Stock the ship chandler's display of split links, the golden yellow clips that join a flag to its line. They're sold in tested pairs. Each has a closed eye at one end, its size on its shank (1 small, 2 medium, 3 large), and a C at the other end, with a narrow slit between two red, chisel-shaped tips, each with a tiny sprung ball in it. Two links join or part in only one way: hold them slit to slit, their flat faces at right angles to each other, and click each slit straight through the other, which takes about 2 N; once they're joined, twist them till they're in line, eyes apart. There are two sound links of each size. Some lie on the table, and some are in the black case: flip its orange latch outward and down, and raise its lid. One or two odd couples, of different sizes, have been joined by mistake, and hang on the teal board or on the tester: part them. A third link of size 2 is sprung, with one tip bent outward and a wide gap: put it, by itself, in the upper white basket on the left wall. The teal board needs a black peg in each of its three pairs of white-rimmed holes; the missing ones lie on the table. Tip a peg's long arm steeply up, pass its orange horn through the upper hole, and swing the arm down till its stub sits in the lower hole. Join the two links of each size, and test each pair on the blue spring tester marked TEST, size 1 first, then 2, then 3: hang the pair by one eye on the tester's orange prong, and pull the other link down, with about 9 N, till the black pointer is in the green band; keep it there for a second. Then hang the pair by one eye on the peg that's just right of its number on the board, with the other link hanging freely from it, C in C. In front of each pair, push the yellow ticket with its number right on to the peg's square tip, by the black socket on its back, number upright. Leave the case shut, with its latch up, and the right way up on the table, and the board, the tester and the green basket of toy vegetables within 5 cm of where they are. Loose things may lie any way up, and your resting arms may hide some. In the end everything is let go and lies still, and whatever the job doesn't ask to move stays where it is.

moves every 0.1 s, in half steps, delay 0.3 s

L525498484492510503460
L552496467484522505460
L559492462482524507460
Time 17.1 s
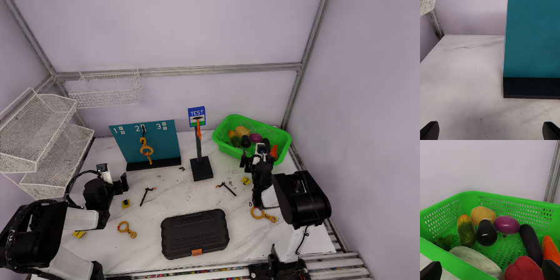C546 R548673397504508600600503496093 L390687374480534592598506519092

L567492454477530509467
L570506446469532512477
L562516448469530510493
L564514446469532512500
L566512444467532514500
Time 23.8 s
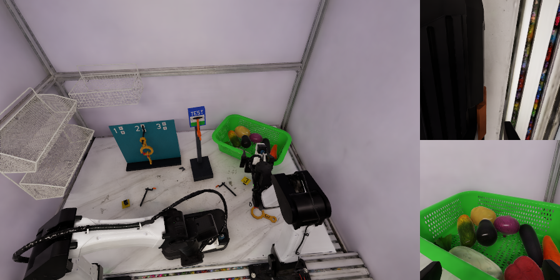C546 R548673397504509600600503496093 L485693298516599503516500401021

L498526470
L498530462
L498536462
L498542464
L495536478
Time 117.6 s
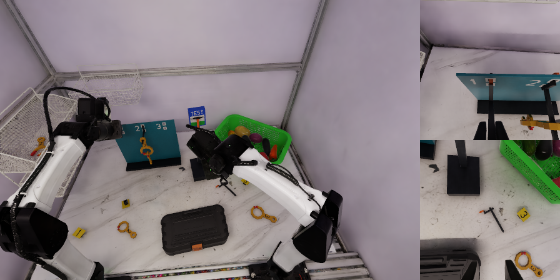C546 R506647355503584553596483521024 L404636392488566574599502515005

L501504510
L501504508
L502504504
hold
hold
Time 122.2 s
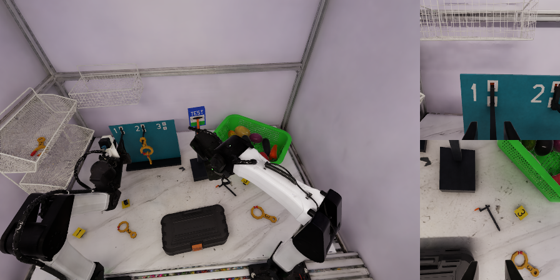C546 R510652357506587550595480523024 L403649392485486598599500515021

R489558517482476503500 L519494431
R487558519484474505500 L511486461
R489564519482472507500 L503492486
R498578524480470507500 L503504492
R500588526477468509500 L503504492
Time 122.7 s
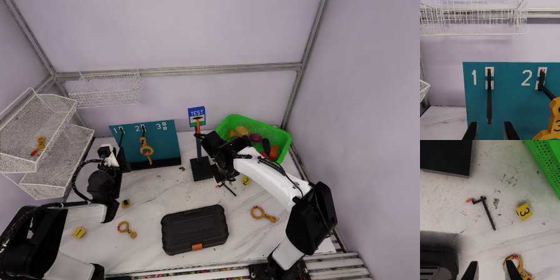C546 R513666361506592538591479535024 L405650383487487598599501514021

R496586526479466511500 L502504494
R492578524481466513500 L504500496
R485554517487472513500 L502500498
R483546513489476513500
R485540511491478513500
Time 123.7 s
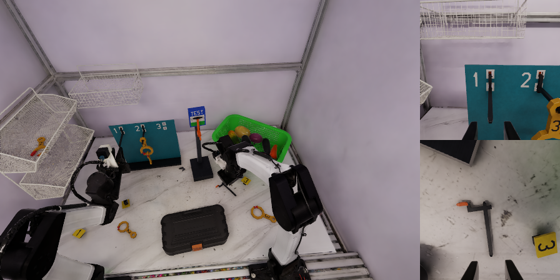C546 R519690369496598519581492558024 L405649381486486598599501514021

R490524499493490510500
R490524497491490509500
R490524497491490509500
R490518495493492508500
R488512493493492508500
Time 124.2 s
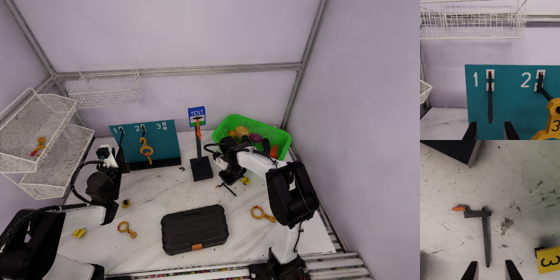C546 R519694371493598517578495563024 L405650381486487598599501514021

R488508493494494506500
R488508493494496506500
R488508493494496506500
R488506493496496506500
R490502493496498506500
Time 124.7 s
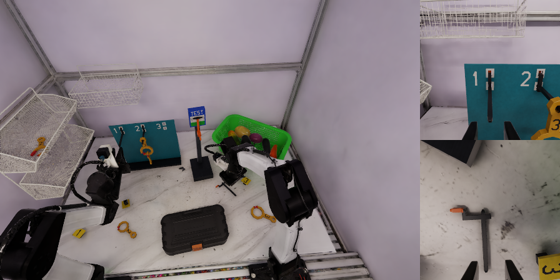C546 R519696371491598515576497564024 L405650381486487598599501514021

R492500495
R496500498
hold
hold
hold
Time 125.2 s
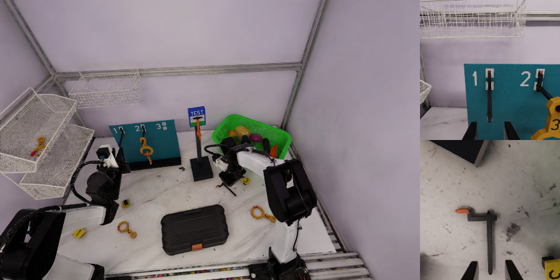C546 R518696370489598513576500565024 L405650381487487598599501514021

hold
R496516506
R491530509502498502500
R489536509
R489536507
R490532501
R490530499
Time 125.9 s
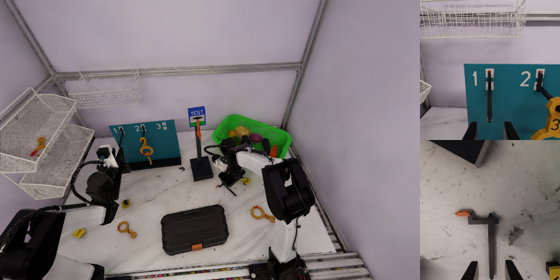C546 R517699371488599512576501565024 L405650381487487598599501514021

R490524499
R492524499
R494524498
R494526496
R496526496
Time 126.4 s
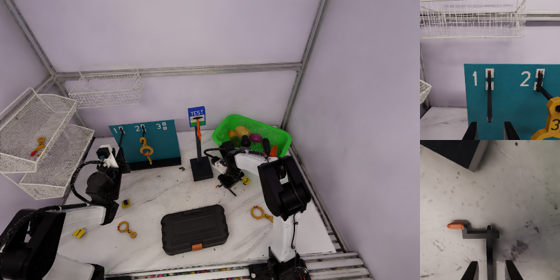C546 R517704372488598513576501565024 L405650381487487598599501514021

R494518496
R494512496
R494508496
R496508494
R496508494
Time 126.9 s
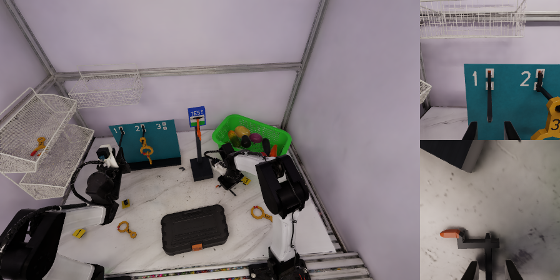C546 R517707372488598513576501565024 L405650381487487598599501514021

R496506494
R496504496
R496502498
R496502498
R496502498498498500476 L527498488500500494508
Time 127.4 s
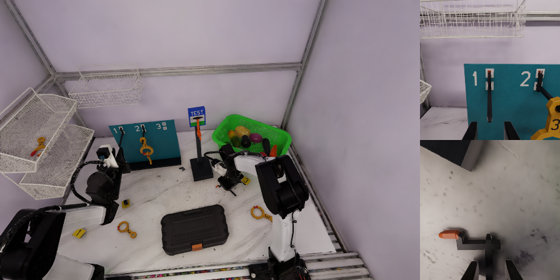C546 R517708372488598513576501566024 L405650381487487598599501514021

R496502498500498500476 L556498474501500488508
R496502498500498498490 L575496463501500482505
R502482500498502500500 L573494459501496480500
R504464500498506502500 L561496460499492478500
R508446505496508502500 L557500462497490478500
R505444508498508502496 L530504472497488484500
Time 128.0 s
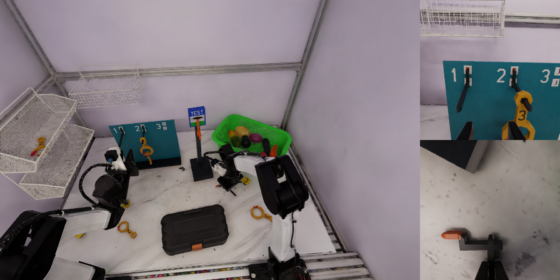C546 R516707372487598513575501566005 L417649378492487599600497508029

R501438516497512508496 L530504472497488484500
R497440516495518512496 L540502471497488482500
R497440518491522515496 L560500464497492480500
R501448518495520512496 L544498475499492484500
R501456514491522513496 L539494481499490482500
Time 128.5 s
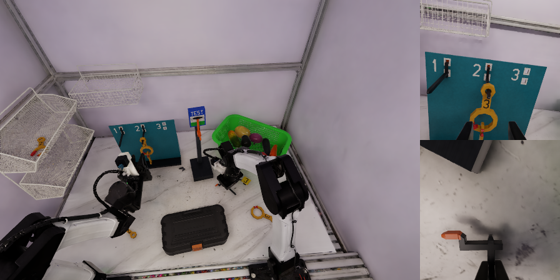C546 R516704371487599510577504564005 L430649371490488599599487508029

R499462510487524513496 L545494481499488480500
R497458516485528517496 L566492472499492478500
R497464516489522513496 L549494479501492482500
R497464512487522513496 L543494479501490482500
R497464510485524515496 L550494477499490480500
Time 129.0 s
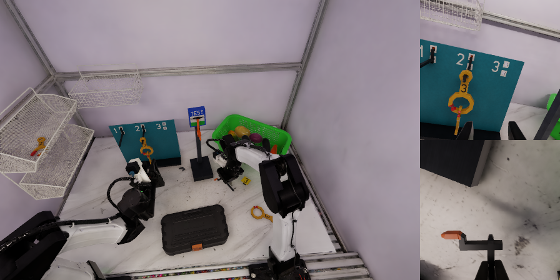C546 R514697373481598506583513554005 L444649364490490599597478508029

R495460516483528517496 L568492470499494478500
R499464514487522515496 L552494477501494482500
R495462508489524515496 L547498479499492484500
R490458499489524517496 L554500477499492484500
R486450501489528519496 L572496471499494480500
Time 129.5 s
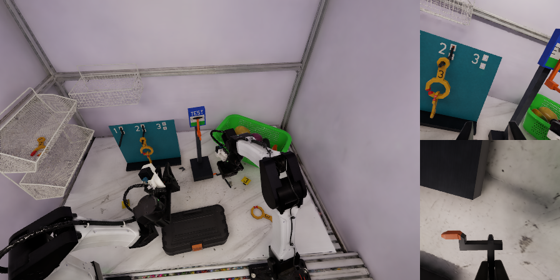C546 R512693376474596502588523541005 L457647358490491599594468507029

R489452507493524518496 L556498476499496484500
R484444505495524518496 L552502477497494486500
R478436501497526520496 L556502476497492486500
R472426496498528524496 L576504473497494484500
R476428498503522520496 L560508476497496490500
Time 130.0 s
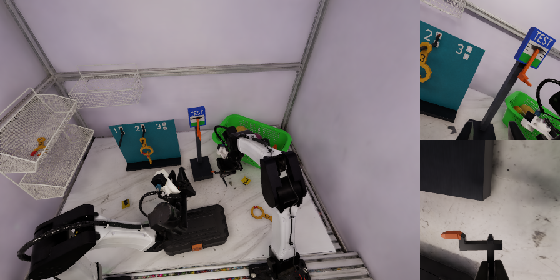C546 R510690375466594498590533527005 L470646353489491599590458506029

R476418498503524522496 L555518492495494490500
R472418494500524526496 L558524506493490488500
R468420492498526526496 L575530511493492486500
R461410485496530532496 L556532506492494493500
R453400481492534536496 L530528500494496502500
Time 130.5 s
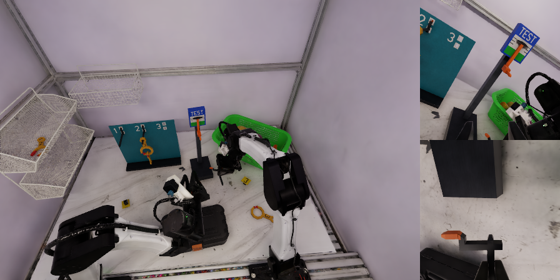C546 R507685374458591499590542512005 L482645349486493599584447508029

R449394479487536539496 L512522501496496506500
R447392479485536543496 L510518501495498508500
R449396481483532541496 L512516501495498508500
R455404481483528539496 L510514501495500508500
R461412485486522533496 L510512501497500508500
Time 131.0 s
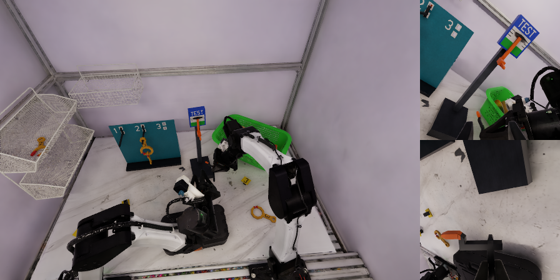C546 R499673371444583502583555491005 L489647350483495598579440511029

R473428490492516526496 L508512501497500508500
R476432492496512524496 L506508500
R480430495499510522496
R480430493501508520496
R482432493503506520496
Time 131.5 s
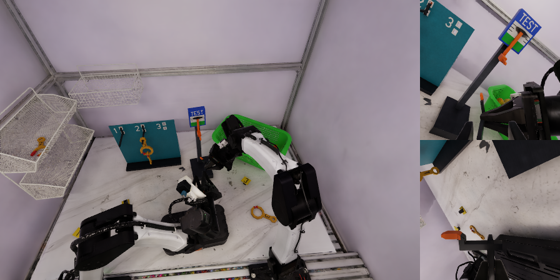C546 R493664368433574502570565470005 L490649350483496598581442512029

R482432495505504518496
R484432495507504518496
R484432495507504518496
R484432497507504518496
R488436497509502515496
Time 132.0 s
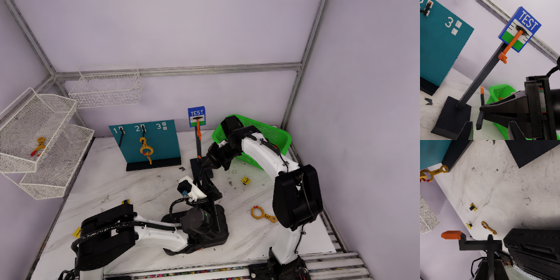C546 R490661367428570501564566462005 L490650350483496598582444512029

R492444499511500513496
R494446500513500511496
R496446502513500511496
R496446502515498511496
R496448500515498511496
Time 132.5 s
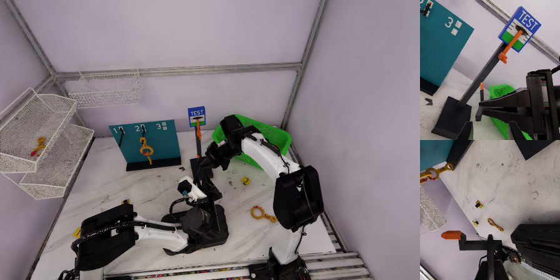C546 R488659367426567501561567458005 L490650350483496598582444512029

R496452502513498509496
R498464504512498507496
R498482506506500502496
R500498504
R502504502
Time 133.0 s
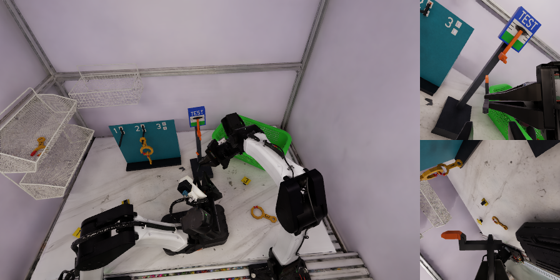C546 R488653366424564503558571461005 L490650350483496598582444512029

R502504502
R502504502
R502504502
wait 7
L495498516
L492498530500498500500
L490496537
L489492539500498500500
L492492532
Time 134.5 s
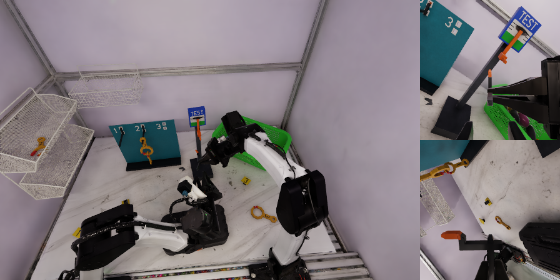C546 R488652366423563504558573462005 L490650350483497598582444512029

L496490526
L496488524
L496486526
L494486526
L494484526
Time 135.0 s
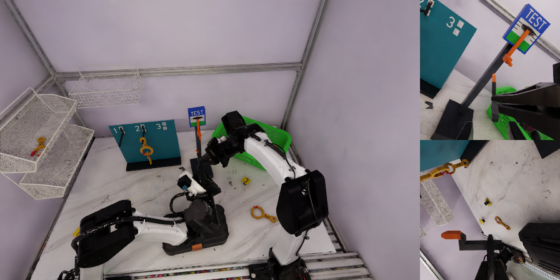C546 R488652367423564505558572462005 L489651355481497598582444515029

L495486522
L495486516
L497486512
L497486508
L495484508
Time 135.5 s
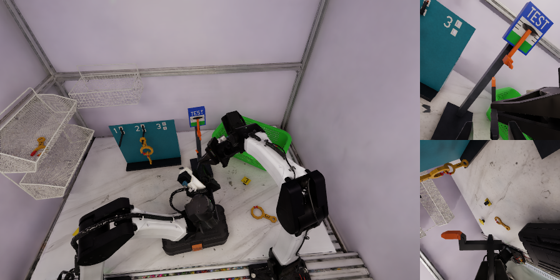C546 R488652367423564505558572462005 L488651358481497598582445515029

L495486508
L496488506
L498492504
hold
hold
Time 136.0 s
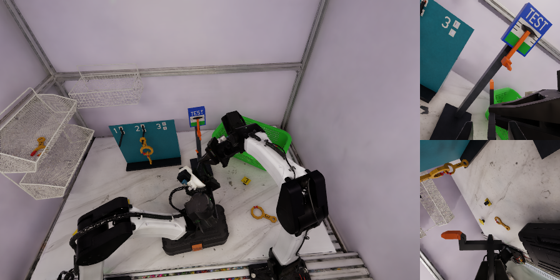C546 R488652367423564505558572462005 L488650359481497598582444514029

hold
L498500500502498500470
L498500500502498500470
L498500500500498500489
R500504500 L502502500500500500495
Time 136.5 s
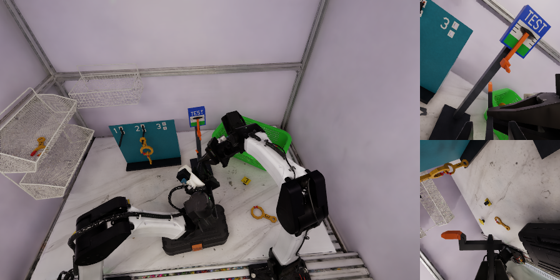C546 R488652367423564505558572462005 L488649360482497598582444513029

R500504500 L502502500500500500495
R500504500 L502502500500500500495
R500504500
R500504500
R500504500
R500504500
R500504500
R500504500
R500504500
R500504500
R500504500
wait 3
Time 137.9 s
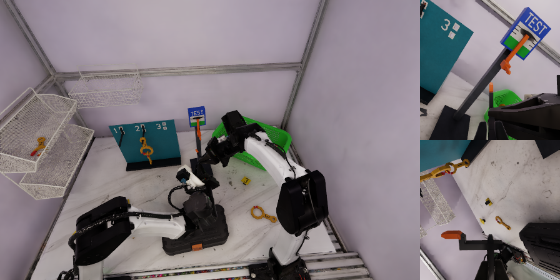C546 R488651367423563505557573462005 L488649360481496598581444513005

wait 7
R500502500500500500520
R500502500500500500520
R500502500500500502515
R500494496 L498506500
R500490496 L498506500
R500488496502498506500 L498506498
R522466497 L498506498
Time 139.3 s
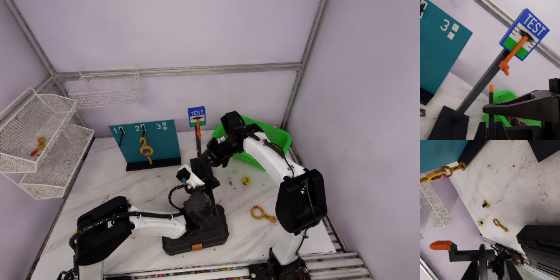C546 R488653367424565505559571462024 L488648360481496598581443513005

R544448495502500504500 L498506500
R565432494 L498506500
R559432494 L494508500
R535448486504496502500 L471500516493500514495
R511466479502494504500 L450490533488504527495
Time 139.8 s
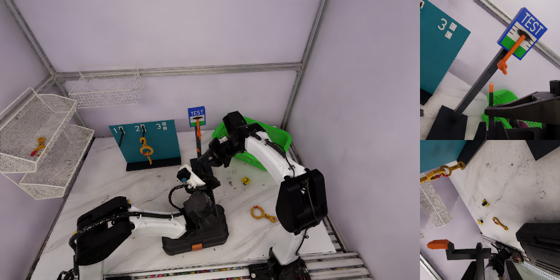C546 R491652367424565504558571460024 L489648360483496598581443512005

R503474480504494504500 L433476548482506535495
R501472486506494504500 L428456553480510533495
R501472486506494504500 L439462550474516532495
R501472488506496504500 L445480546468518536495
R499472490506496504500 L449492547462518536495
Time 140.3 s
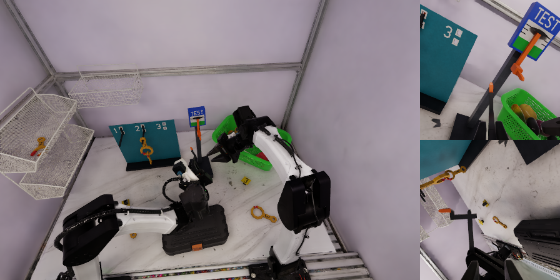C546 R497648368425566505558570459024 L480648365482500598588456516005

R498476496506498504500 L449486547458518531495
R498486498 L447474545456516525495
L443468540457514519495
R500504502 L444470536453512515495
R500504502 L444476532451510513495
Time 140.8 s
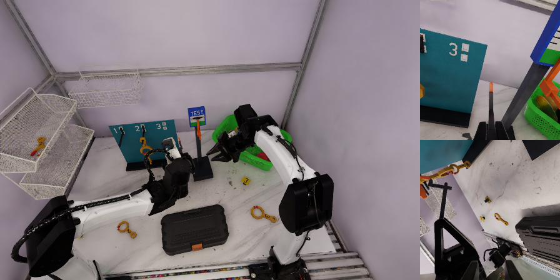C546 R497645366423564505558572462024 L467644376487517598597480516005

R500504502 L444478530451510511495
R500504502 L450490531451508509495
R500504502 L467512520459506507495
R500504502 L481520519470506506495
R500504502 L489514517480504503495
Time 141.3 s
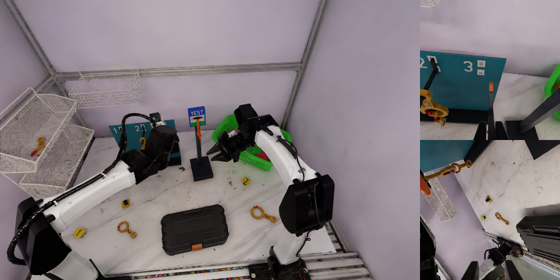C546 R497644366423563505557573462024 L454635385489541591599492515005

R500504502 L490496527488502499495
R500504502 L488480531
R500504502 L492476528
R500504502 L494476526
R500504502 L496478526
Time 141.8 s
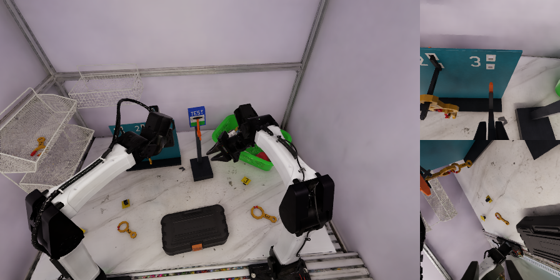C546 R497644366423563505557573462024 L450639389490556582599498514005

L496476528
R500504502 L494474528506498498495
L496472526506498498495
L497474520508498499495
L497476514508498499495
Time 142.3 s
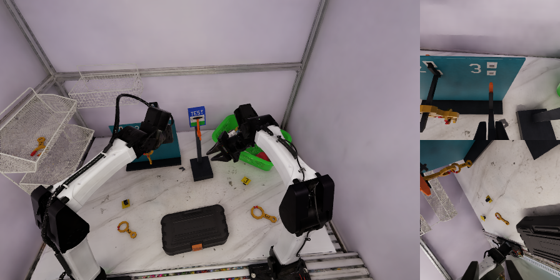C546 R497644366423563505557573462024 L449639393490559580599499513005

L495478512508498499495
L495478512508498499495
L495478512508498499495
L497478512508496497495
L497478510508496497495
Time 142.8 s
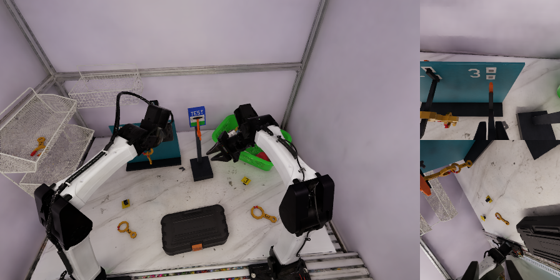C546 R497644366423563505557573462024 L449638395490559580599499513005

L499478510508498497495
L497484508506498498495
L498490506
L498494504
hold
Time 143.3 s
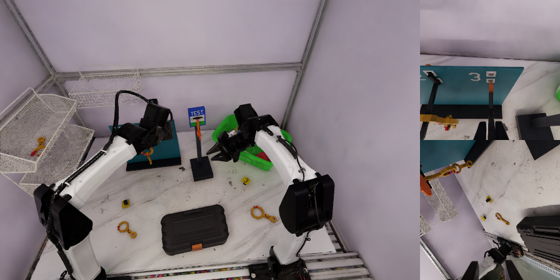C546 R497644366423563505557573462024 L449637395491558581599498513005

hold
hold
hold
hold
hold
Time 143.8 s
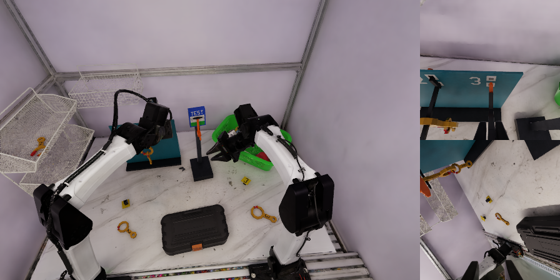C546 R497644367423563505557573462024 L449636396490556582599497513005

L500500502
L498500504
L497500508502500498495
L495500508
L497500510502502498495
L499504510
L499504510502504498495
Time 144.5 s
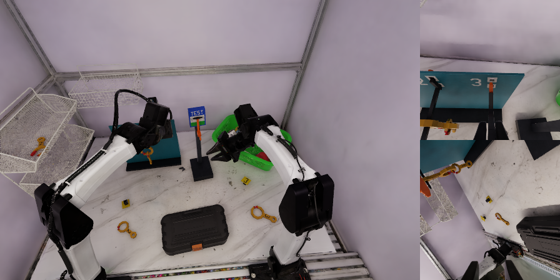C546 R497644367423563505557573462024 L449635397490556582599498514005

L499502512
L499502516504504496495
L500500500500500500495
hold
hold
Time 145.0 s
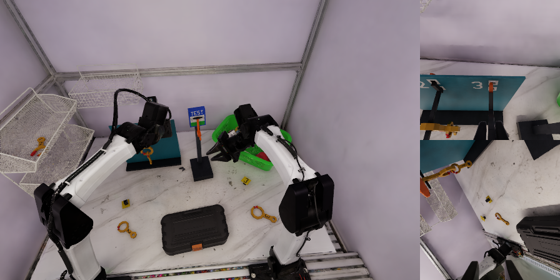C546 R497644366423563505557573462024 L448635397490555583599499513005

hold
L502500496
L505500490498498500495
L507502488
L505502488
L503502490
L503502490
L503502490
L505502490
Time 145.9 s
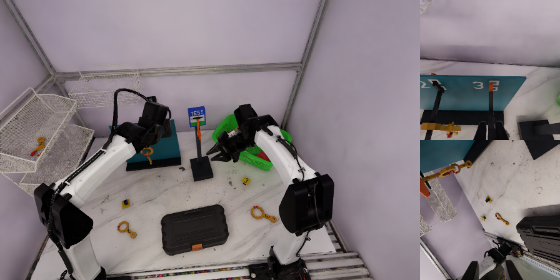C546 R497644366423563505557573462024 L448635397489555583599499514005

L505502490
L505502492
L505502492
L502500496
hold
hold
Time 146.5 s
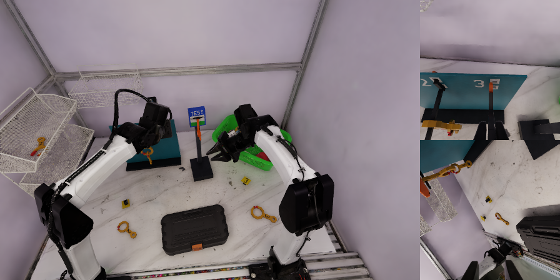C546 R497644366423563505557573462024 L448635397488555582599499515005

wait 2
L504498500
L508500501
L510500501
L510504501502502500495
L506506502
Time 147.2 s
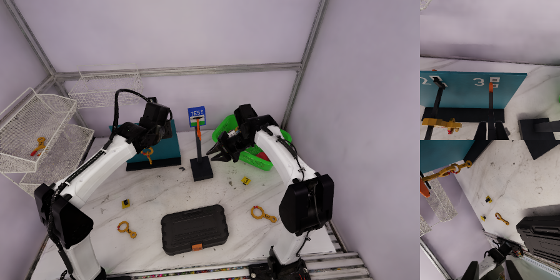C546 R497644366423563505557573462024 L448635396488556582599500515005

L504508504
L502508504
L502508504
L500508504
L502508504
L500508504
L500510502
L500510502
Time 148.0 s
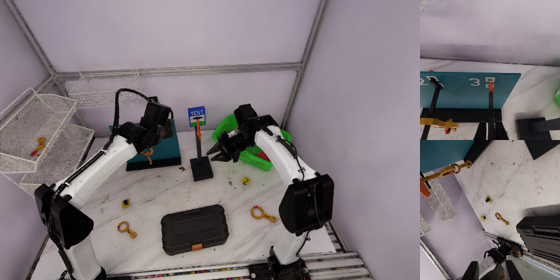C546 R497644366423563505557573462024 L450634396489555583599499514005

L498506500
hold
hold
hold
hold
